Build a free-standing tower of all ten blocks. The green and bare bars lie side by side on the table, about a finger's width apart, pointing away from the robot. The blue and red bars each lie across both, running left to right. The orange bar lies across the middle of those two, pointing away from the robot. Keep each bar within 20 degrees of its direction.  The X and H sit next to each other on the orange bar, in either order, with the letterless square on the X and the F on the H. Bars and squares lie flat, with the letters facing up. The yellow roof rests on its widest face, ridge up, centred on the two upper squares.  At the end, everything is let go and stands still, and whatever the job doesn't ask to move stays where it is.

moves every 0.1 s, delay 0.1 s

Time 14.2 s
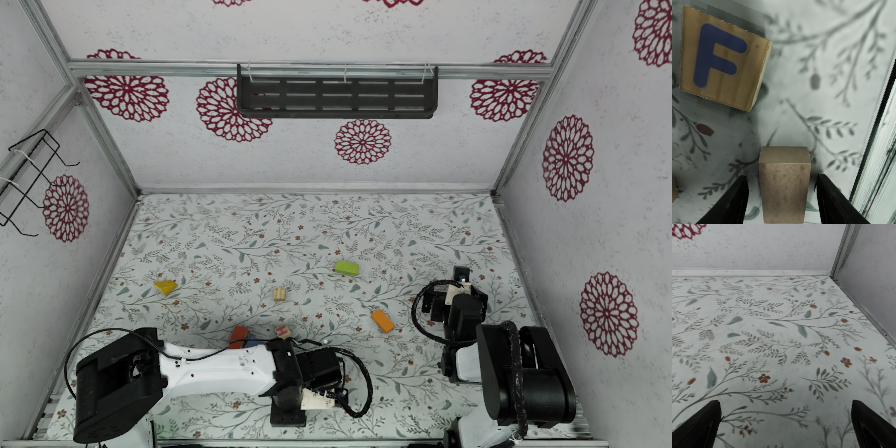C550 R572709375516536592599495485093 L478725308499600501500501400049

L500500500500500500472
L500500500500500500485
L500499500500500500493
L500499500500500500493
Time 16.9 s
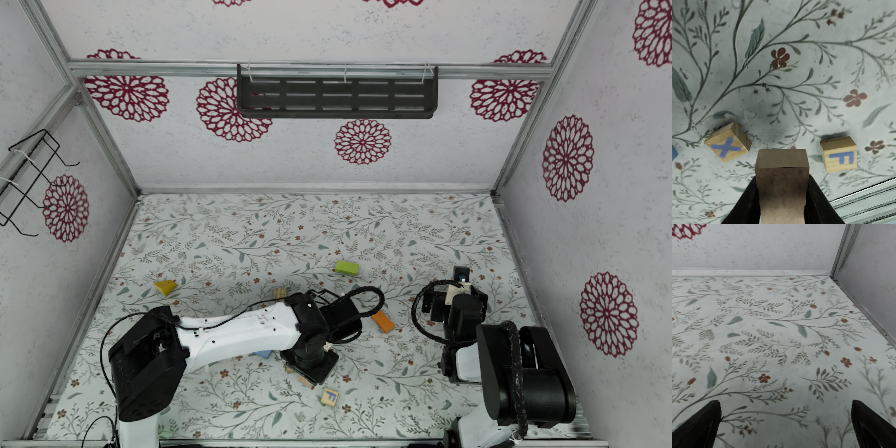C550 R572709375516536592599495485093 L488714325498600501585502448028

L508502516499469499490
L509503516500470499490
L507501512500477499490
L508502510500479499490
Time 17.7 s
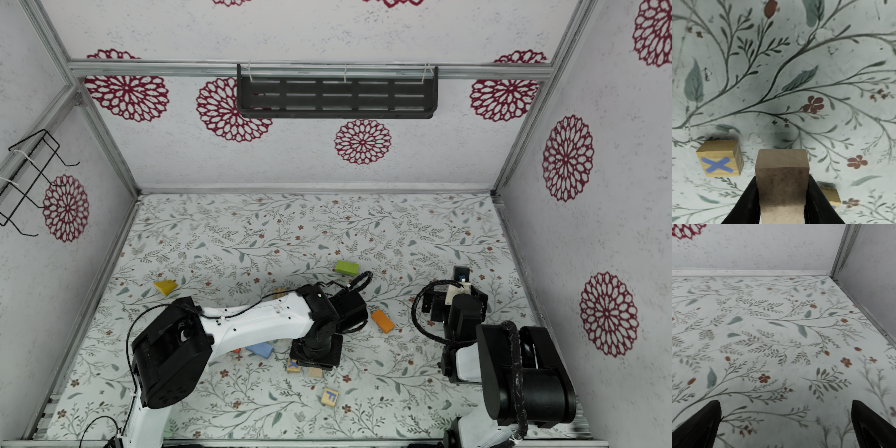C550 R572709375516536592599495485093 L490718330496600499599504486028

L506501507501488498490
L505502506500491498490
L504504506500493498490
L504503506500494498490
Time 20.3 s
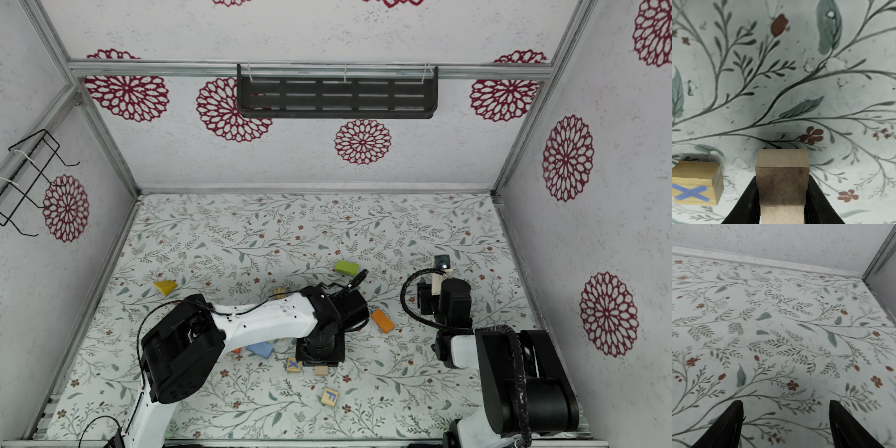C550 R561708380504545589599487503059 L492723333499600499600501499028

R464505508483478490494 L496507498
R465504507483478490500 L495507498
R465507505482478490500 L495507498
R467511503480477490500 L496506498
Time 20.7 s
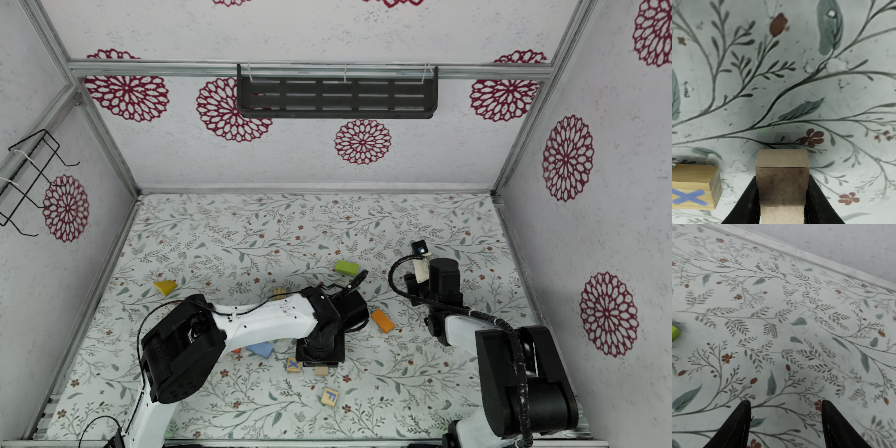C550 R551706385491556582595479524050 L492724333499600499600501499028

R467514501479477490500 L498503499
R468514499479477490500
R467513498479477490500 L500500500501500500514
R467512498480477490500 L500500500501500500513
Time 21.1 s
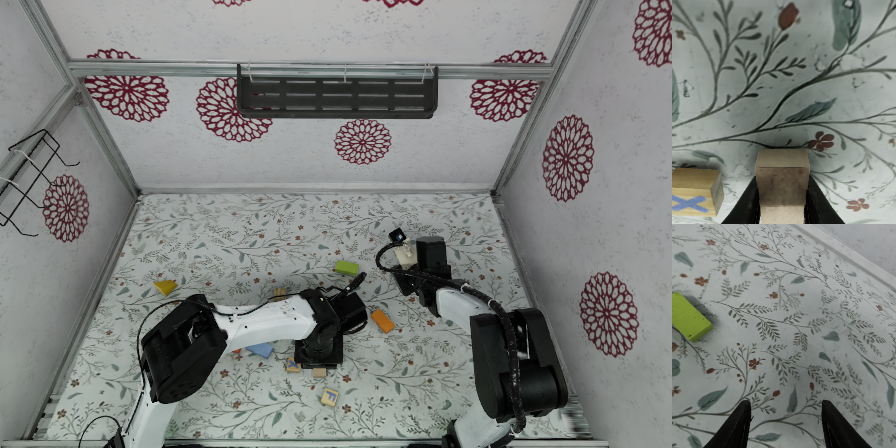C550 R542707390482569570585476547050 L491725332498600499600502499030

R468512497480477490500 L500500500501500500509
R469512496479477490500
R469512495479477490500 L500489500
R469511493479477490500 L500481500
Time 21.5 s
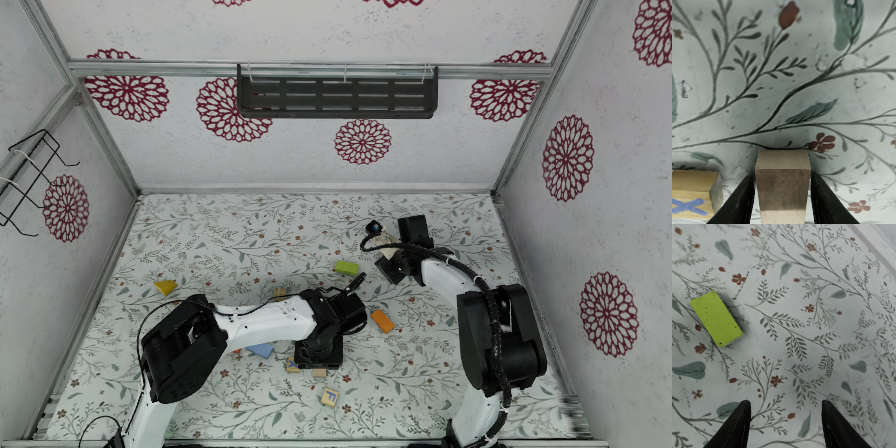C550 R532707394476580555571476566050 L491726332499600499600501499040

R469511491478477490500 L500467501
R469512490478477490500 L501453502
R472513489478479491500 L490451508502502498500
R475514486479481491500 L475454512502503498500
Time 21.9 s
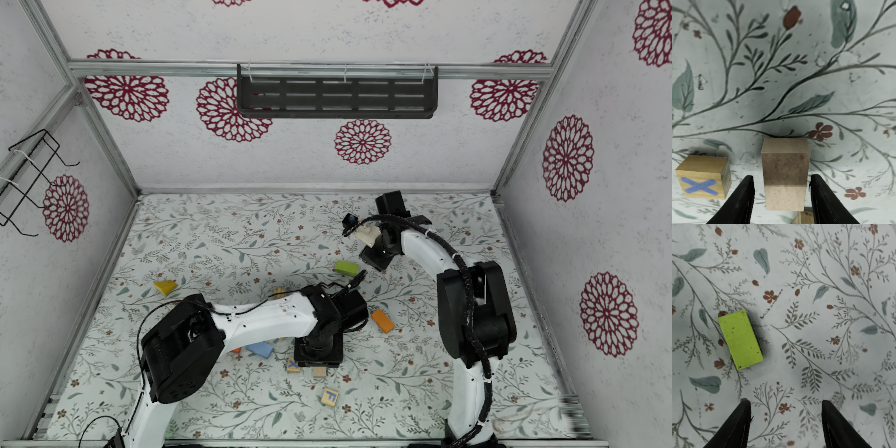C550 R522708399475589538553480582050 L491721332497600498600503499040

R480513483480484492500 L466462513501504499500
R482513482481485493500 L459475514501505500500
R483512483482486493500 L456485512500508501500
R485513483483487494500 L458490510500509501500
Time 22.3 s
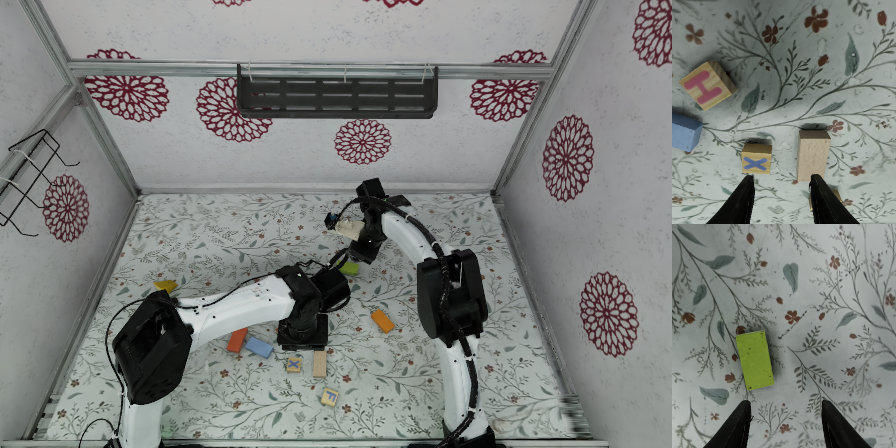C550 R514709402477594525539486591050 L482712337499600499600501499040

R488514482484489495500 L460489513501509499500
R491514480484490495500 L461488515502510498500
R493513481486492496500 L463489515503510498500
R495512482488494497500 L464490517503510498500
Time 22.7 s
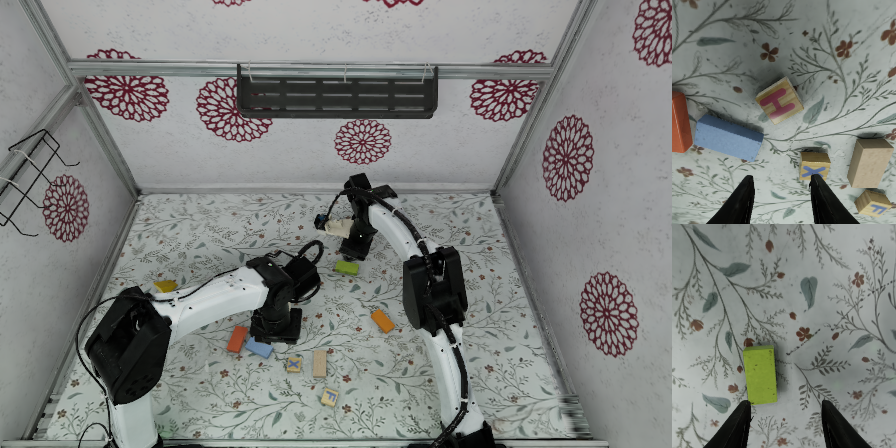C550 R510711403479596516529491595050 L467712341496600497600503495040

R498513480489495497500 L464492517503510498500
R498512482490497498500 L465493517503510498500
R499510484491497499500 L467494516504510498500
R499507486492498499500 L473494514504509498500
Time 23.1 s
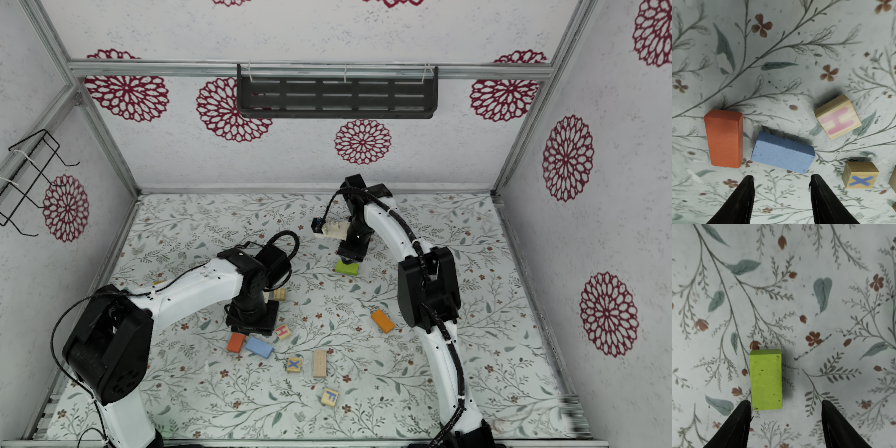C550 R509714402480597511526494596050 L455713346497600496599503490040

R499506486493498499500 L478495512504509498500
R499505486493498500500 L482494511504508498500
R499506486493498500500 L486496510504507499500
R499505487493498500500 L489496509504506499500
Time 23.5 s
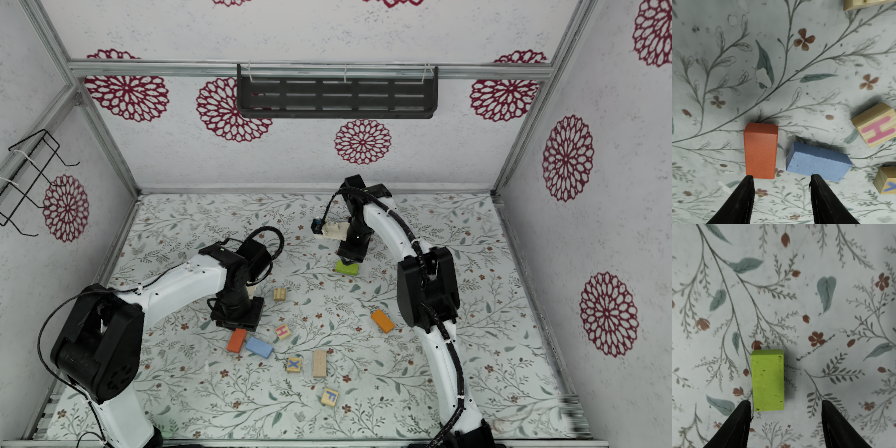C550 R509714401481598510525495597050 L447714349497600496599502486040

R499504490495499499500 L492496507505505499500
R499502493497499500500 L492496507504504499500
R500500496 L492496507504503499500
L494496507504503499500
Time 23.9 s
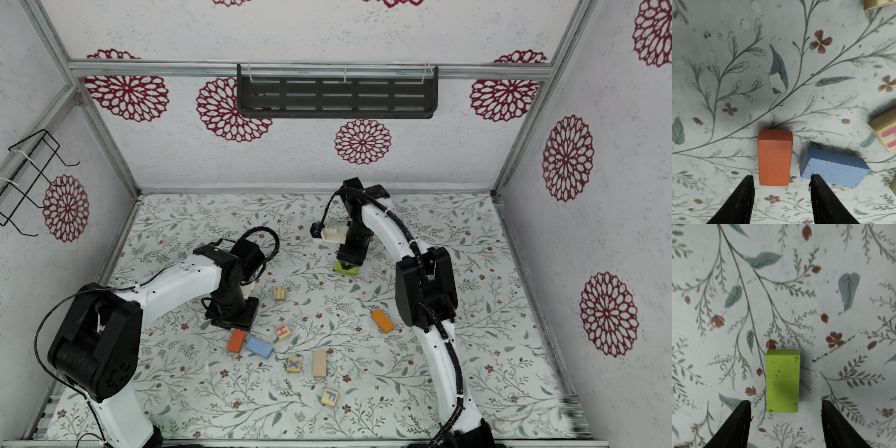C550 R508715398481598505524500597050 L444715350498600496598502483040

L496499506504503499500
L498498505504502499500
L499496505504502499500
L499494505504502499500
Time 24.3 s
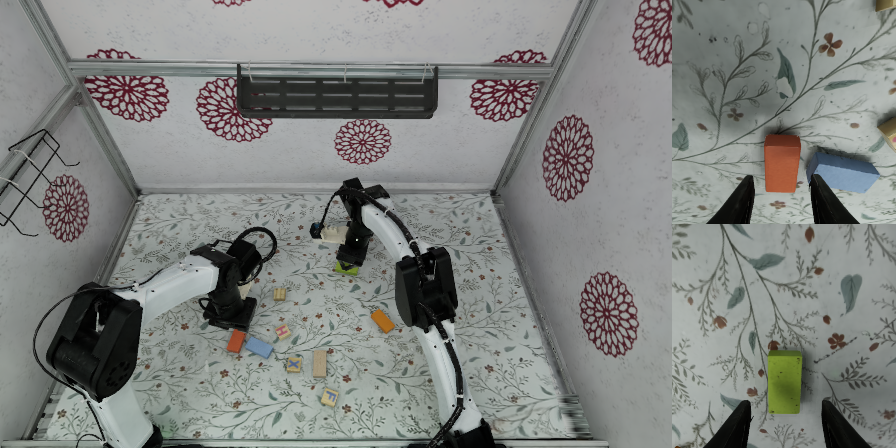C550 R508715398481598504524501597050 L443717350498600496598501482040

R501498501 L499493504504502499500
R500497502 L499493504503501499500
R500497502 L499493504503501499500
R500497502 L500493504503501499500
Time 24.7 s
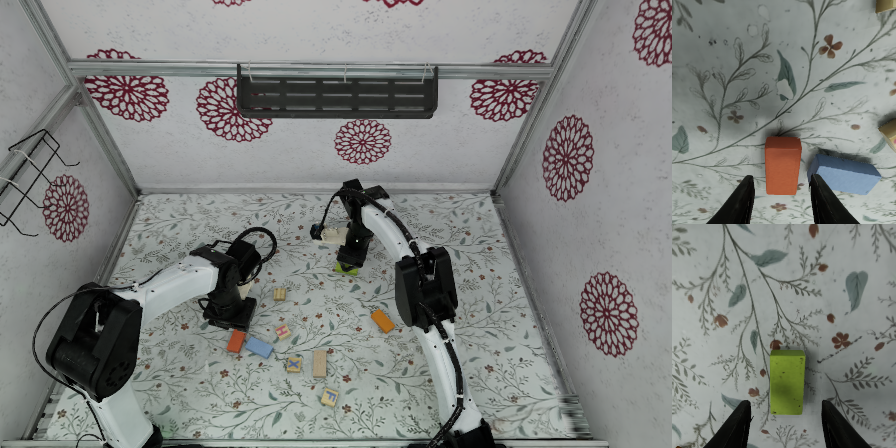C550 R508716398481598503524501597050 L442717351498600497598501481040

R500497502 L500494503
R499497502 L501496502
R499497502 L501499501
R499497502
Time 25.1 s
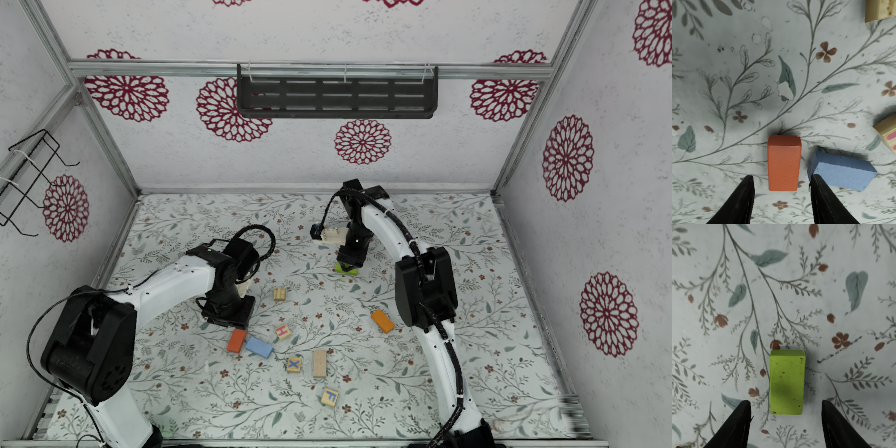C550 R508716398481598503524501597050 L442715351499600499598501480040

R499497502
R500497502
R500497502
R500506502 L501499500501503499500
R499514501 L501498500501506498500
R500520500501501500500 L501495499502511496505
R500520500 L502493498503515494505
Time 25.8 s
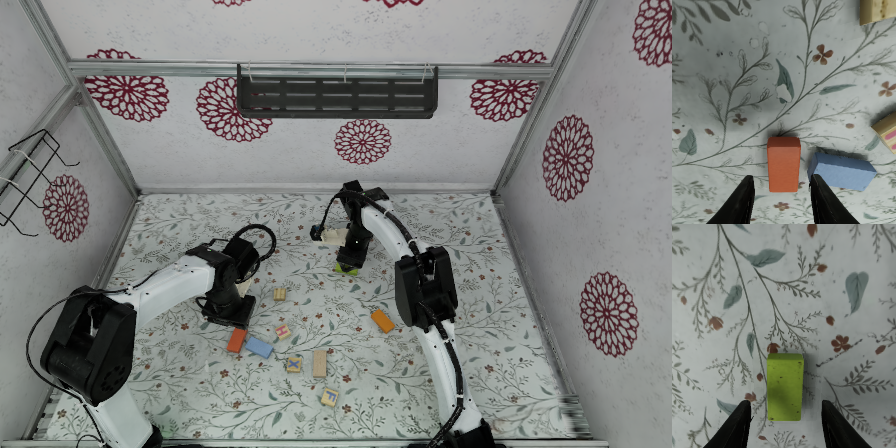C550 R508719398481598504524501597050 L443715352500600501597501477041

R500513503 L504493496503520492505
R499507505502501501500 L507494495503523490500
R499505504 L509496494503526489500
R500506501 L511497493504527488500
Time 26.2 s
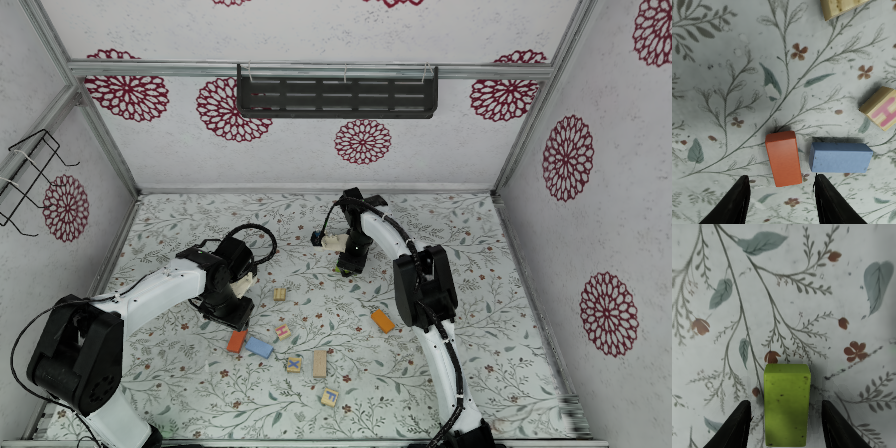C550 R508723398480598504524500597050 L443712351506600504592496460047

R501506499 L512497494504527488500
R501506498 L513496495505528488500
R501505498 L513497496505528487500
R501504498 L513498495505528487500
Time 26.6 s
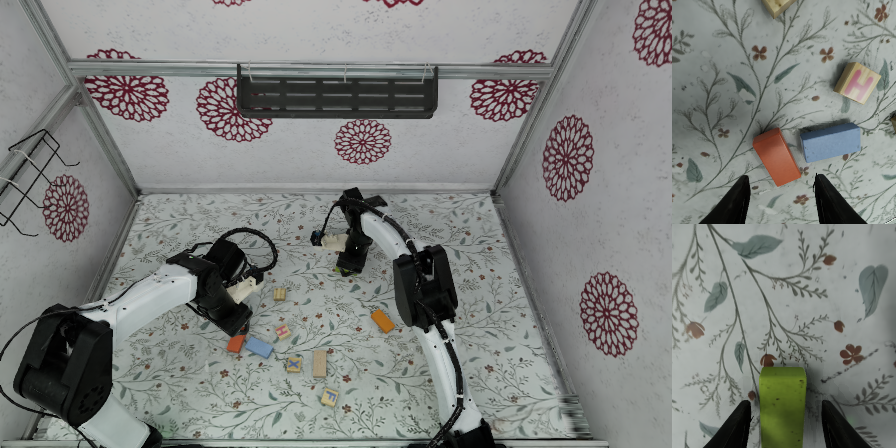C550 R508723399480598505524500597050 L444711350515599505578491438047

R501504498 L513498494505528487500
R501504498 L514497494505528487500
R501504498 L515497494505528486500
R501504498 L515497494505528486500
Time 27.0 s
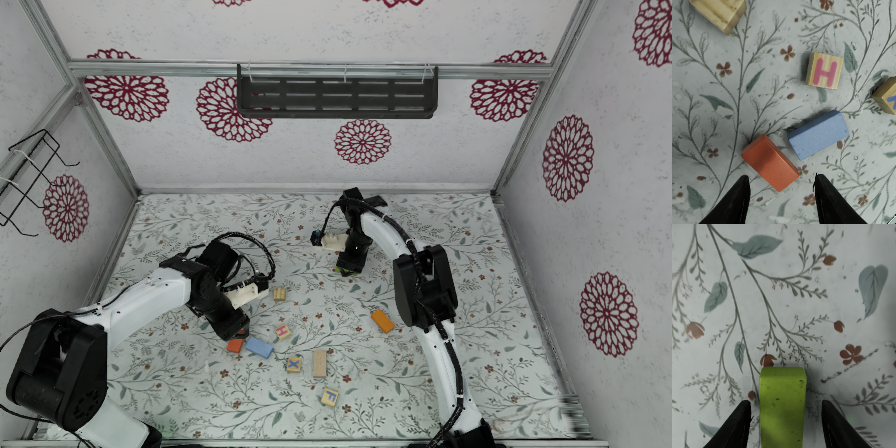C550 R508723399480598505524500597050 L446711348525597504559488420047

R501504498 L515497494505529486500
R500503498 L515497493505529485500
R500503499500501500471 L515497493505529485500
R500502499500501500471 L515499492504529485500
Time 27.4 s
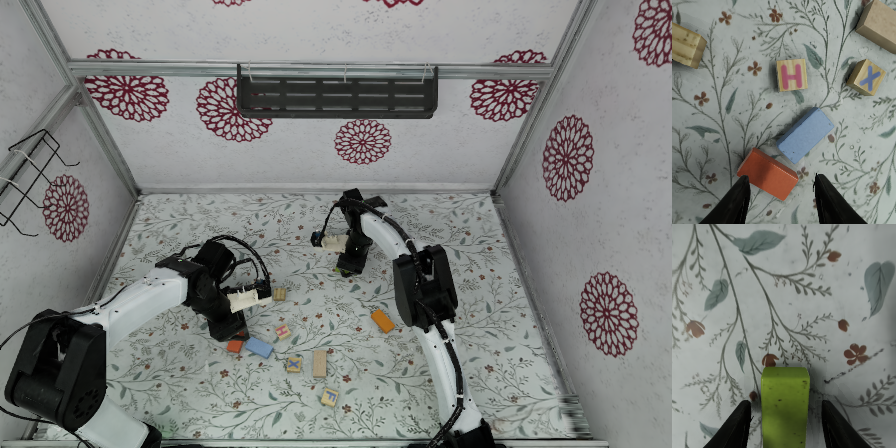C550 R508724398480598505524500597044 L448710347535594501535488407047

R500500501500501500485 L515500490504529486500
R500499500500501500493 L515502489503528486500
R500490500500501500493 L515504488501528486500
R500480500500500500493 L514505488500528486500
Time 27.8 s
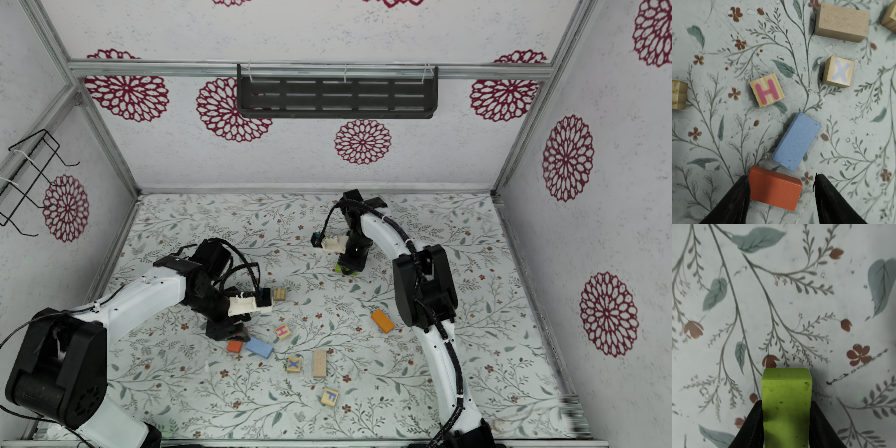C550 R508725398480598504524500597029 L451710346543590497508493401047

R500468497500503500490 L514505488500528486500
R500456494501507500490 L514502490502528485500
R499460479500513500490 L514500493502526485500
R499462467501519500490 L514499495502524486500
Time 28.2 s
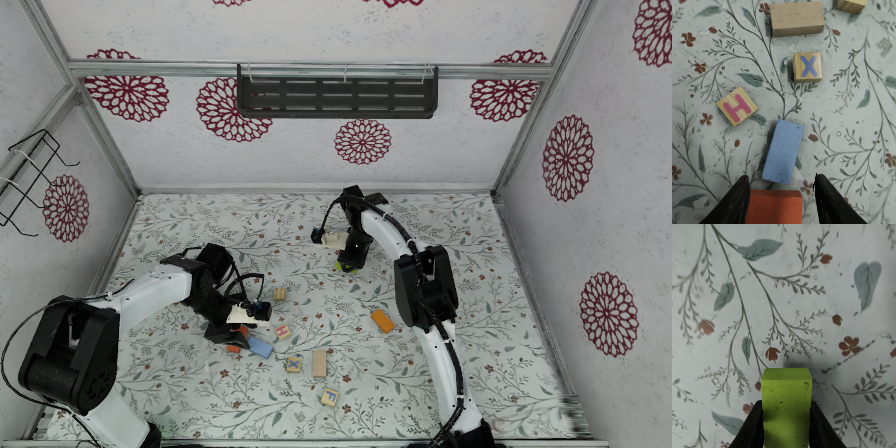C550 R508720397480598504528502596029 L452713343548587487481495402047

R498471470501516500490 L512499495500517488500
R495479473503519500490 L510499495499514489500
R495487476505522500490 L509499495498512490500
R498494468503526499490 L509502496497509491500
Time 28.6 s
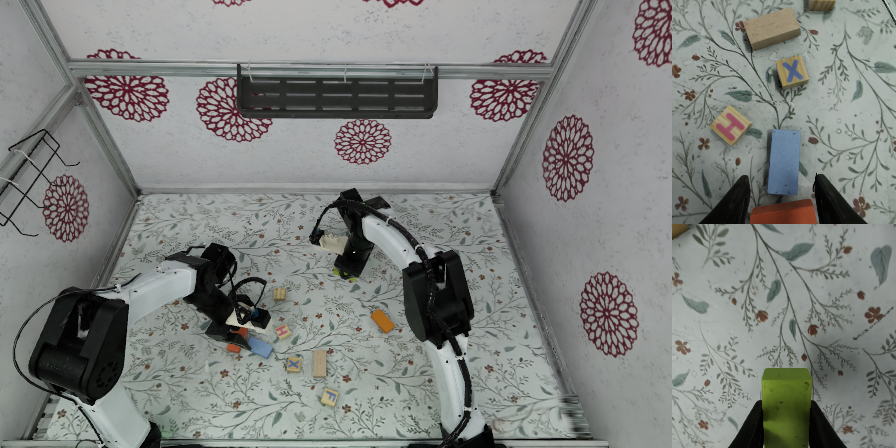C550 R508713385481598505543504590029 L454713343551584481464501407047

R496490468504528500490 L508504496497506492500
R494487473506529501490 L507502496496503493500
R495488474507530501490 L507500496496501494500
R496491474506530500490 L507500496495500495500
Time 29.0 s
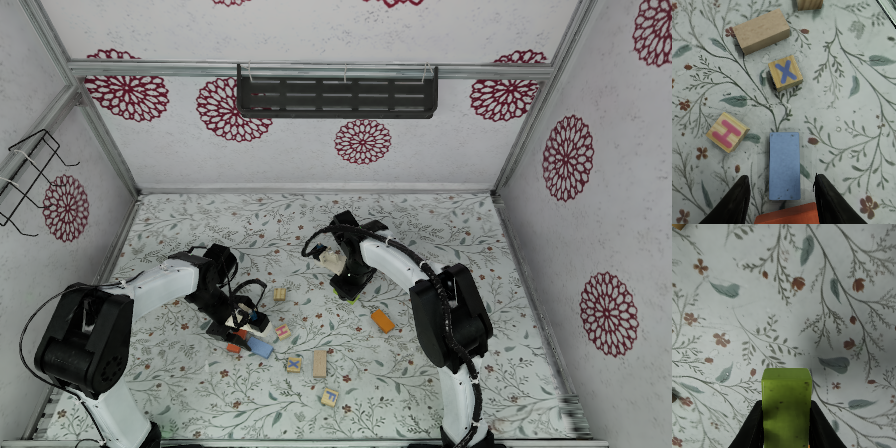C550 R507713370485599507564504577029 L454714343552583479458504409047

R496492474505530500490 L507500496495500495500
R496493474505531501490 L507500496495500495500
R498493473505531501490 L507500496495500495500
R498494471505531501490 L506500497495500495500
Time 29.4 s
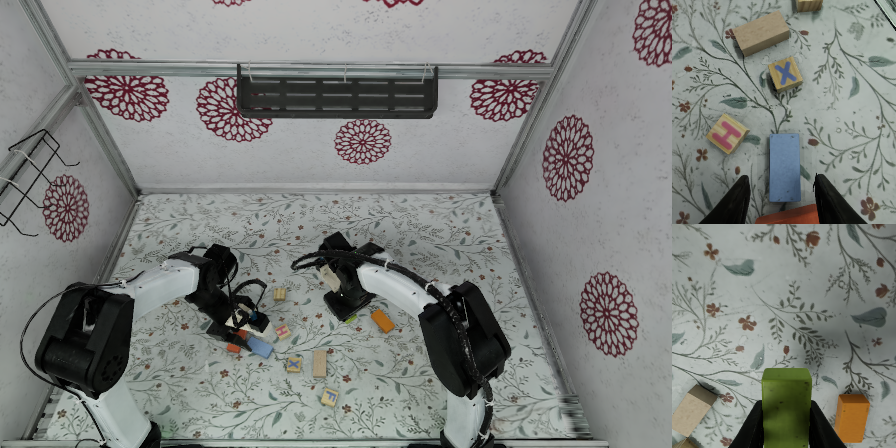C550 R505712358489599512582503558029 L455715343552582478457503410047

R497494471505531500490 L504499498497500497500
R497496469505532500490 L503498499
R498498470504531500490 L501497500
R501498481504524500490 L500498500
